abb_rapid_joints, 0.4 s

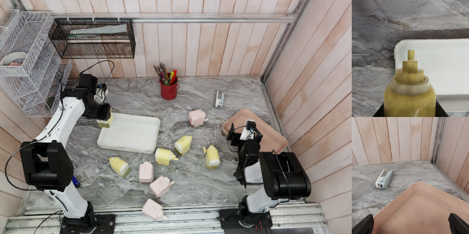R joints -2 91 9 73 10 2, 355 -344 108, 97 -20 -14, -21 -98 -1, 94. L joints -4 101 89 -58 3 6, 409 268 150, 33 -7 -94, -18 -98 1, 47. Camera -125 -12 932, 55 -3 -83, -4 -100 1
T_ROB_R: MoveAbsJ [-1.9,90.5,9.1,72.8,10.0,1.8], vmax, fine, tool0;
T_ROB_R: g_MoveTo 93.8;
T_ROB_L: MoveAbsJ [-4.1,101.1,89.2,-57.7,3.0,5.9], vmax, fine, tool0;
T_ROB_L: g_MoveTo 47.4;

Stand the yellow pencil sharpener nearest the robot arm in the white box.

T_ROB_L: MoveAbsJ [-5.4,102.8,85.4,-51.6,1.4,3.4], vmax, fine, tool0;
T_ROB_L: g_MoveTo 3.4;
